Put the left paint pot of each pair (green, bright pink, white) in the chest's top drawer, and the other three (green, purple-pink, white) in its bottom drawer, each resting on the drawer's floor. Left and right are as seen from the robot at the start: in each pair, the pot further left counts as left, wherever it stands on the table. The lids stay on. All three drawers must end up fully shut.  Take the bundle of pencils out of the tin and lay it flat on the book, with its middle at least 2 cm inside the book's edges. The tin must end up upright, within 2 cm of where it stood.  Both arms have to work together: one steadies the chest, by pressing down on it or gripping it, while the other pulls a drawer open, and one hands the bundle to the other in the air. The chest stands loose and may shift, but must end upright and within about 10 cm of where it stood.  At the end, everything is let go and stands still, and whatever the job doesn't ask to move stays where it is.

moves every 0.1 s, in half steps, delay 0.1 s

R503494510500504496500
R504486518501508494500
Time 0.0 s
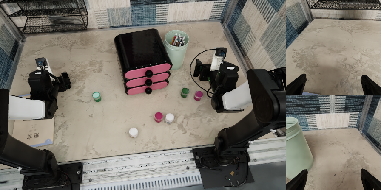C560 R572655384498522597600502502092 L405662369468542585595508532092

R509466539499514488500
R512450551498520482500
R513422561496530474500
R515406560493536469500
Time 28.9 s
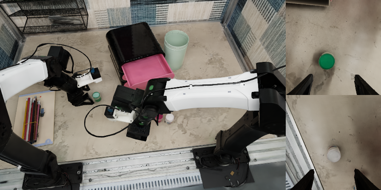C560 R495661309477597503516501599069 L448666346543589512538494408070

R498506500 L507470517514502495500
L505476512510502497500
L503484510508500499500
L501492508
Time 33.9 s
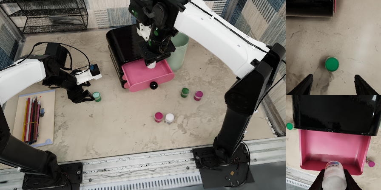C560 R510626355486597518590505543032 L449663348546587518537499407070

R517524510505512494490
R509508509508508499490
R507492509510508501490
R507482509510506503490
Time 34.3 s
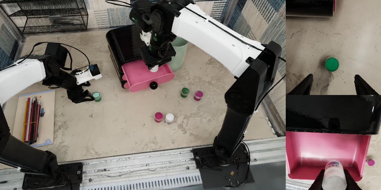C560 R512632356491598517592501539032 L449663348546587518537499407070

R509480507510506503490
R510480505508506501490
R512480503508506501490
R510480503508506501490
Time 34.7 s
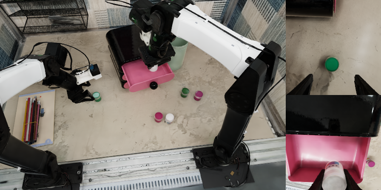C560 R512632357491598518592501539032 L449663348546587518537499407070

R508482501506504501490
R506488501
R502496500
hold
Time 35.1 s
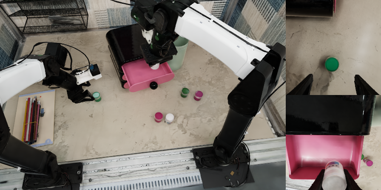C560 R513629357491597522593500537032 L449663348546587518537499407070

hold
hold
hold
hold
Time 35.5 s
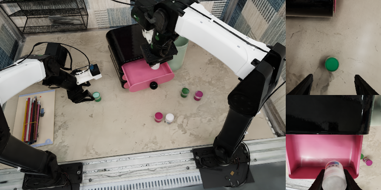C560 R513629357491597522593500536032 L449663348546587518537499407070

hold
R498504500
R498504500
R502512502
R504518502
R514530505 L502508502
R521540510 L504516504
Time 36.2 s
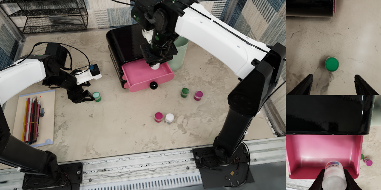C560 R513630357492597521593500536032 L449663348546587518537499407070

R523542512 L507532509
R517538512503496506490 L509550511
R505534508505494506490 L513566507
R497534506505494508490 L514570503
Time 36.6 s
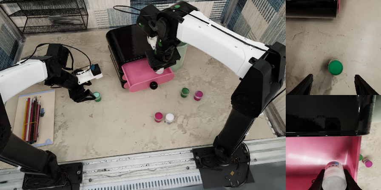C560 R518639358495598519594498534032 L450667350546587518537500407070

R492528503503494508490 L514560503
R492524503503496508490 L512550505
R492510503503496508490 L510542505
R492504501503496506490 L508538501
